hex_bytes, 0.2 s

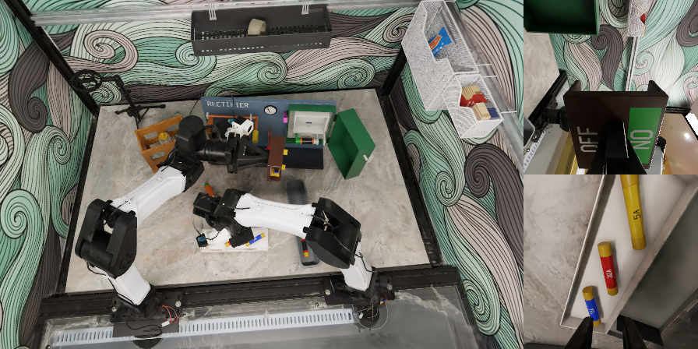R -74 923 279, 3 100 7, -37 -6 93, 24. L -5 698 406, 99 2 -14, 2 -100 4, 13. Camera 992, -1 89 46, 100 1 0

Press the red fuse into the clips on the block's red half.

84B82B8068067F7757BD1800800800800800800FFF
